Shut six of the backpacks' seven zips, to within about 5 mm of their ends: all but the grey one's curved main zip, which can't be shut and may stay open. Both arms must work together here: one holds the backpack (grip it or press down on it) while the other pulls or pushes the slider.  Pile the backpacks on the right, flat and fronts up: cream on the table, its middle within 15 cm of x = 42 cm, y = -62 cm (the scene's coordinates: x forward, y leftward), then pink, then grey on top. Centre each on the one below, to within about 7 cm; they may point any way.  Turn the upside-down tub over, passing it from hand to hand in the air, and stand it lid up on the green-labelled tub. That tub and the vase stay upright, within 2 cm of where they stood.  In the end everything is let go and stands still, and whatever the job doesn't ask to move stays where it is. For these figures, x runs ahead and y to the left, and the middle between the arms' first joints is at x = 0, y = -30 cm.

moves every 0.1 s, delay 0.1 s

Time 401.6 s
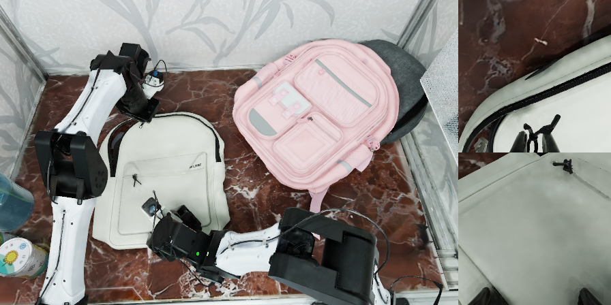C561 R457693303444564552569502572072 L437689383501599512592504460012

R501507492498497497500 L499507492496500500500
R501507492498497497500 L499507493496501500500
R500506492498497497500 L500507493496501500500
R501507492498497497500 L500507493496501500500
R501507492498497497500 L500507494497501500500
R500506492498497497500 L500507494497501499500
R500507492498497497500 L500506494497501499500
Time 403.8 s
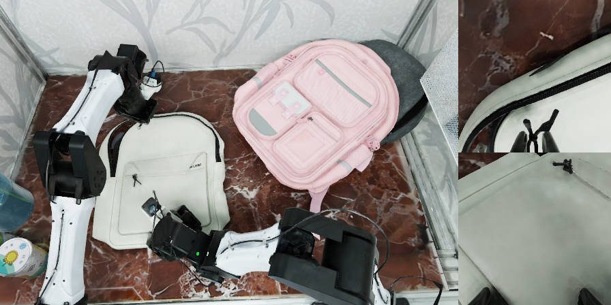C561 R457693303444564552569502572072 L436689382502599511592503461012

R500506492498497497500 L501503497
R500507492498497497500 L501503497
R501507492498497497500 L495502496498497500500
R501507492498497497500 L490502494497494500500
R501507492498497497500 L482502489494487500500
R501507492498497497500 L477502484492482500500
R501507492498497497500 L472501479489477500500
R500506492498497497500 L469501476488474502500
R500506492498497497500 L469501473489472503500
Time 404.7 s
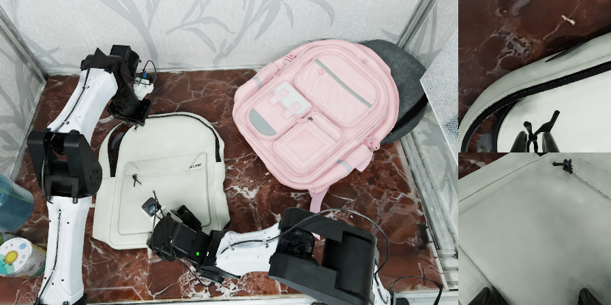C561 R457693303444564552569502572072 L430690379504600505597497475012

R500507492498497497500 L470501472490472503500
R500506492498497497500 L471501470493471504500
R500506492498497497500 L474501470495472504500
R501507492498497497500 L477500470497473504500
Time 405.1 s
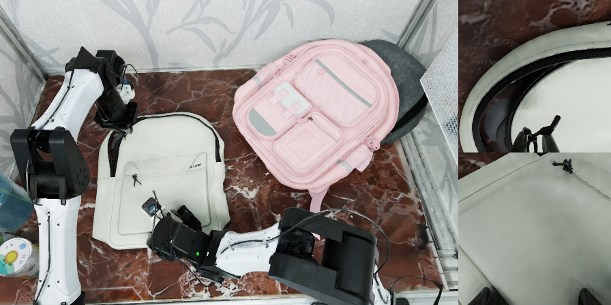C561 R457693303444564552569502572072 L422690371504600498600496501012

R500506492498497497500 L479500472498474504500
R501507492498497497500 L482500472499475504500
R500506492498497497500 L484499472499475504500
R500507492498497497500 L486499471500475504500
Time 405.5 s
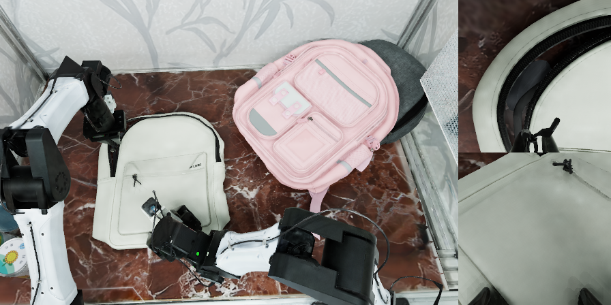C561 R457693303444564552569502572072 L416690362504600497597496525012

R501507492498497497500 L487499471500475504500
R500506492498497497500 L490499472500477504500
R500507492498497497500 L492499475500480503500
R501507492498497497500 L494498479501483503500
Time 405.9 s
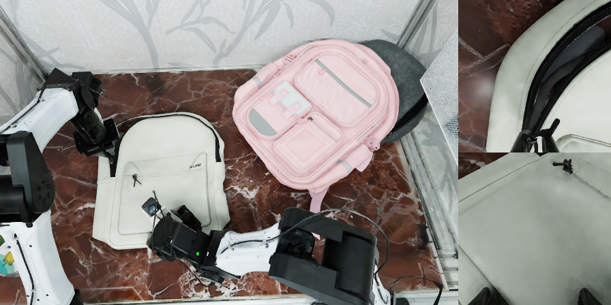C561 R457693303444564552569502572072 L413690353504600497589498546012

R500506492498497497500 L496498487501488503500
R501507492498497497500 L497498490501490503500
R500506492498497497500 L497498492502492503500
R500507492498497497500 L497498490502491503500
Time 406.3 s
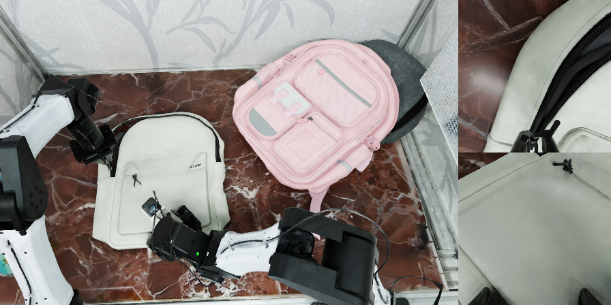C561 R457693303444564552569502572072 L412690349504600496583499556012

R500506492498497497500 L497498491503492503500
R501507492498497497500 L497498489501491503500
R500506492498497497500 L497498486500490503500
R500506492498497497500 L497497485499490503500
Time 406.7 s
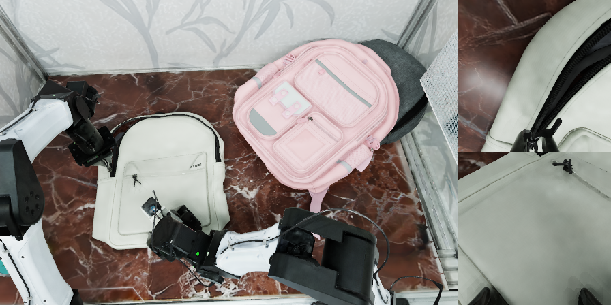C561 R457693303444564552569502572072 L412690348504600500581497559012

R501507492498497497500 L497497485498491503500
R500506492498497497500 L497497485497492503500
R501507492498497497500 L497497485496493503500
R501507492498497497500 L497497485496493503500
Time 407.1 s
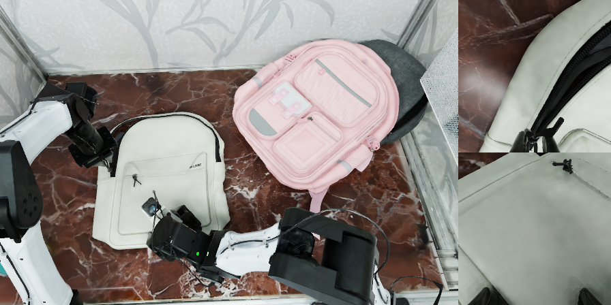C561 R457693303444564552569502572072 L412690348504600502580496560013

R500507492498497497500 L497497485496493503500
R500506492498497497500 L497497485497493503500
R500506492498497497500 L497497485497493503500
R500506492498497497500 L497497485496493503500
R501507492498497497500 L497497485496493503500
R500507492498497497500 L497497484496493503500
R500506492498497497500 L497497485496493503500
R501507492498497497500 L497497485496493503500
R500506492498497497500 L497497485496493503500
R500506492498497497500 L497497485496493503500
R500507492498497497500 L497497485496493503500
R502500491498497497500 L498498489497495502500
R504493489498497497500 L499499494498498502500
R508479486498497497500 L498499494498497502500
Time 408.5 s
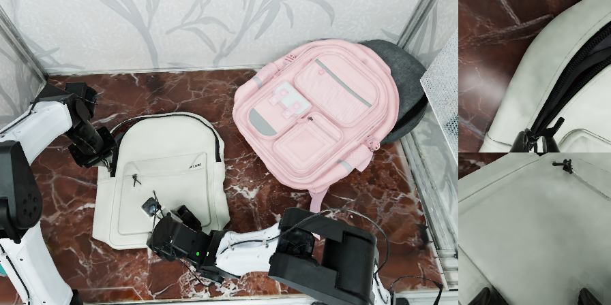C561 R457693303445565552569501572072 L412690348504600502580496560013

R511466483499497497500 L498499495499498502500
R509458483499497499500 L498499495499497502500
R509449488505497500500 L497499495499498502500
R509440494512496502500 L497499496499498503500
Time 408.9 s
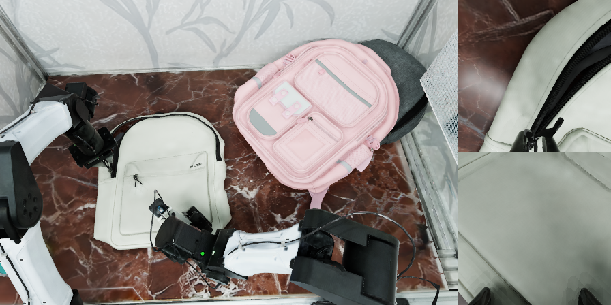C561 R467691301456574551570492571072 L412690348505600501580495560013

R502438497514495506500 L497499496499498503500
R497436502519495507500 L500499496499498503500
R493435508523494509500 L503499496499498503500
R497436510526494507500 L512499495499498503500
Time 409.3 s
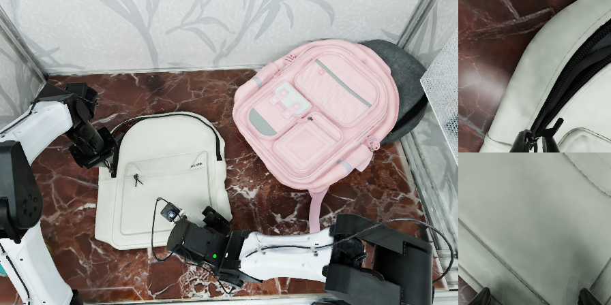C561 R480689301468574559565473570072 L413690348505600501579495561013

R499436512527494507500 L521499494
R498434514528495507500 L529499495
R497433514529495508500 L533499496
R498434514529496507505 L534499498
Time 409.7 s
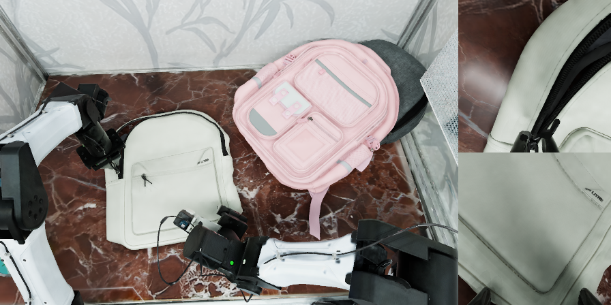C561 R492687304477566571554448566072 L419690346503600498578499563012

R500435513528497507505 L534498500503501500500
R501435513527498506505 L528498502504502500500
R502436512527498506500 L523498504504502499500
R505438510526499505500 L515498506504502499500
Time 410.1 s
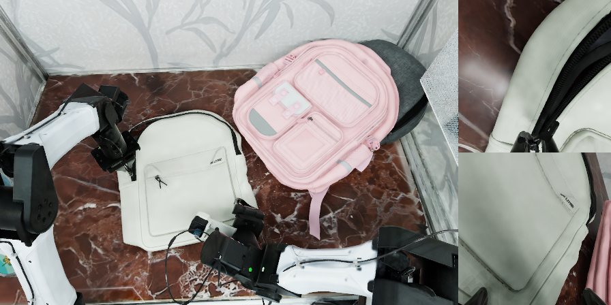C561 R504683307487554583540426555078 L427691344501600497577501564011

R507441509525500504500 L511497507505503499500
R509446508524502503500 L509497508505503499525
R509450508523502503500 L508497508505504499525
R510459508522503503505 L505494511506504500516
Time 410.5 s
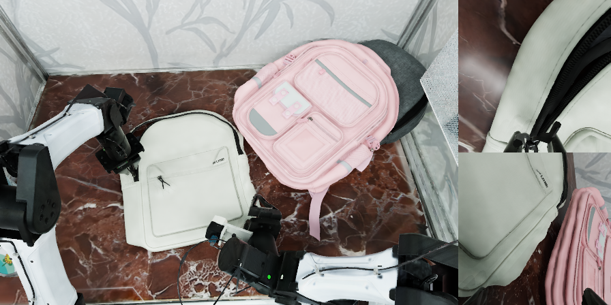C561 R517680309497541591521411540078 L430694341504600492577502564035

R511465509522504503505 L500486518509503501500
R509472510521504504500 L498478518510503501500
R508479511520505505500 L498470518510502501500
R495475511517503512500 L498471516509502501500
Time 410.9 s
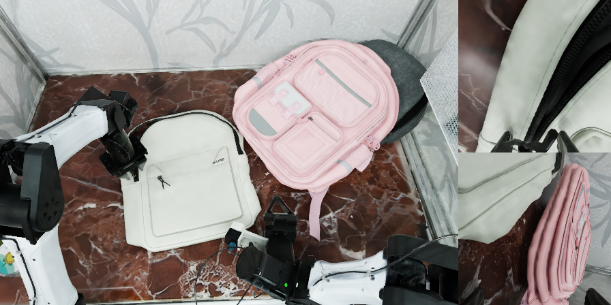C561 R530683309509528596499404528083 L431693342505600493577501564036

R492471510516502515500 L497459513508502501500
R493469509516502517500 L496450509507503502500
R497473507515502516500 L495447507507503502500
R494475506513502516500 L491443504509506502510
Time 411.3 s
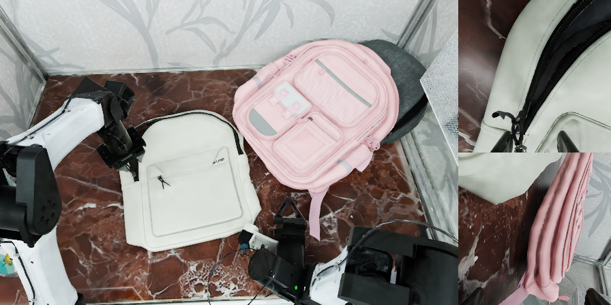C561 R537684309515519597490403521083 L431684345505600497578498563036

R488474506512500517500 L487443502512509502510
R487477506510499516500 L485447500512511502506
R484477506509498518500 L482446501515513503509
R480478506508497518500 L478447501516514504509
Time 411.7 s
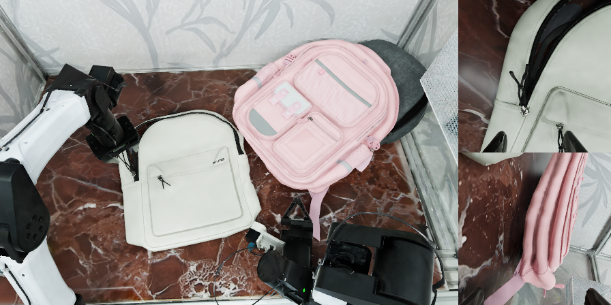C561 R541683309519514597488402516083 L430670345506600506583491555049

R478479506507497518500 L480456501515512504505
R476480506507497519500 L479456497515513506510
R476480506507496520500 L478457494516514507510
R476480506507496520500 L480464496514513507506
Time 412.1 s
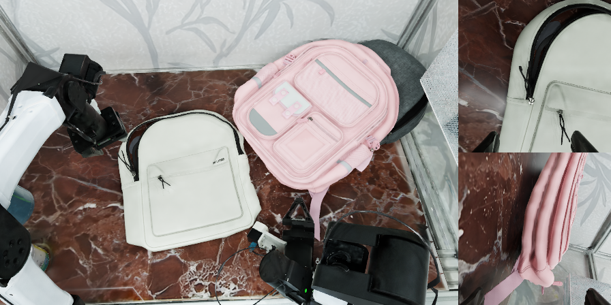C561 R541683309519513597487402516083 L426658343506598518589486544063

R476480506507496520500 L479460495516513508510
R479482506506497518500 L478457494517514509510
R484485504505497515500 L481465495515512508506
R490490502503498511500 L479460495517512510509
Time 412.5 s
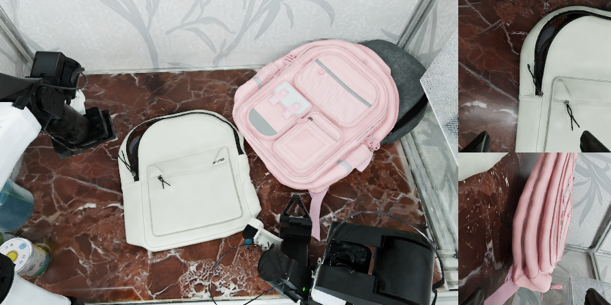C561 R537680311517512598498401512083 L423647340505596528594485531072

R494495501502498507500 L480461494517512510509
R496497500501499504500 L481465495516510510506
R498499500 L482466496516509510510
L484470498515508510509
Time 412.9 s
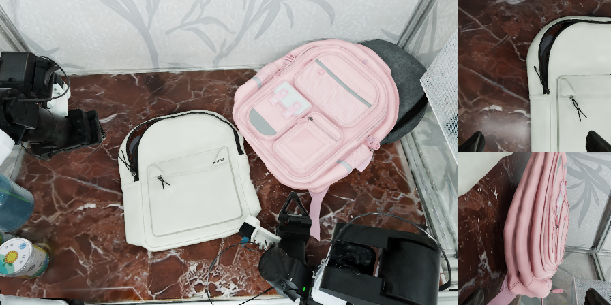C561 R535679311514511598503401511083 L419639336504592538597488520085

L485474499514507509505
L486475500513506508500
L487476502513505508500
L489478503512504507500
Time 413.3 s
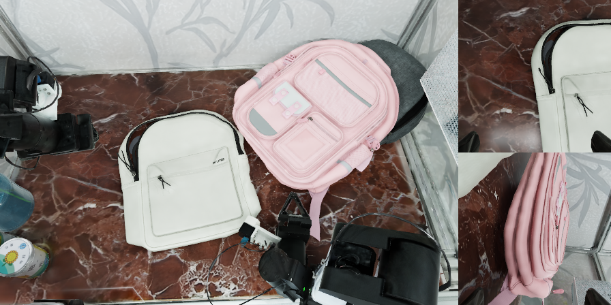C561 R535679311514511598504401511083 L418634333502590544599492512090

L489480503511503507500
L489481503511502506500
L488480503511502506500
L489480503511502506500
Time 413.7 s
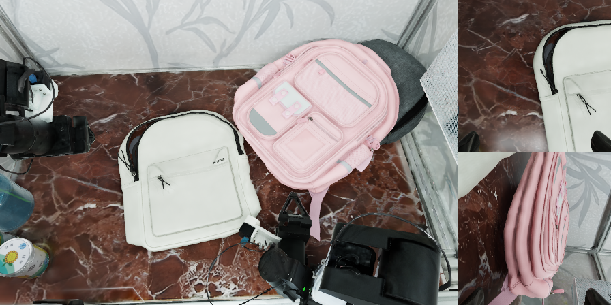C561 R535679311514511598504401511083 L417632331501589546599494508090

L490481504510501505500
L491484505509500505500
L491486506508499504500
L492487507508499504500
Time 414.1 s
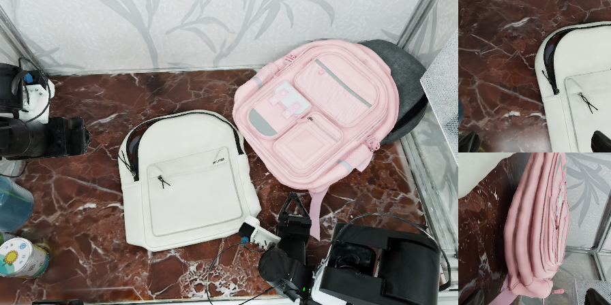C561 R535679311514511598504401511083 L417631331501588548600495507090

L492487507508499504500
L492487507508499504500
L493488506507499503500
L495491504505499502500
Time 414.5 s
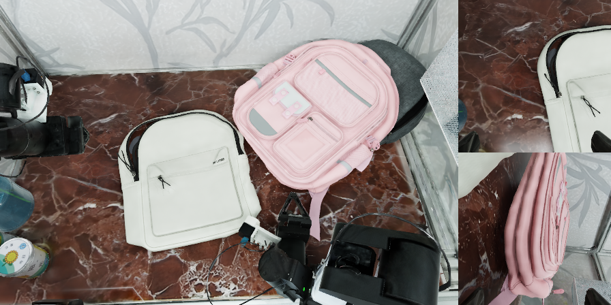C561 R535679311514511598503401511083 L415629332498585552600498507090

L498496503
hold
hold
hold
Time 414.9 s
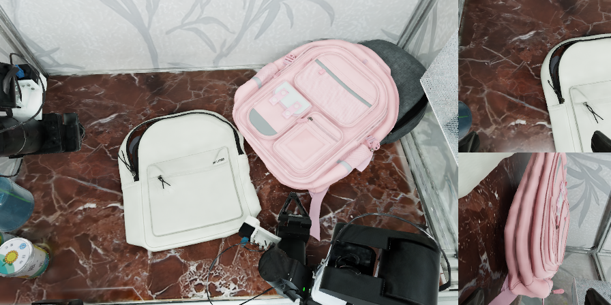C561 R535679311514511598503401511083 L414627333497584554600499508090

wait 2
R500501504
R499502507
R498504516499501500508
R497505523499501501508
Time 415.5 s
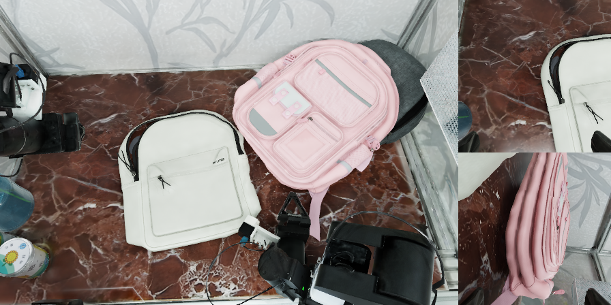C561 R535680312516512598503401512086 L414627333497584554600499508090

R497503527499500502506
R497502527
R498499526500498501500
R498498526
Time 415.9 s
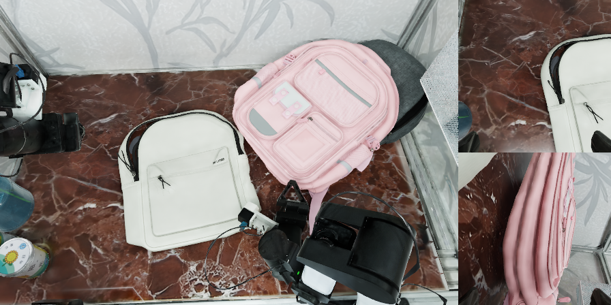C561 R536682321520514597504401513092 L414627333497584554600499508090

R499497525500497500500
R500498525500497500500
R500498523501497499500
R499499521501497499500
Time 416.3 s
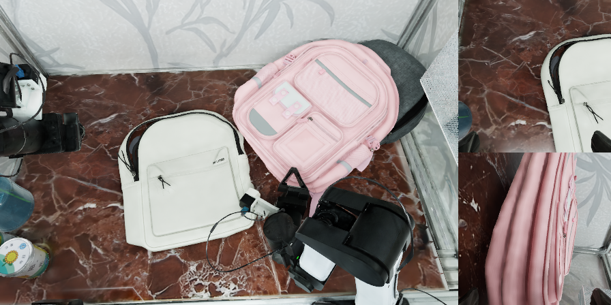C561 R537681328520514597505401513092 L414627333497584554600499508090

R499498516501497499500
R500496514
R499496511
R499496512502498500500
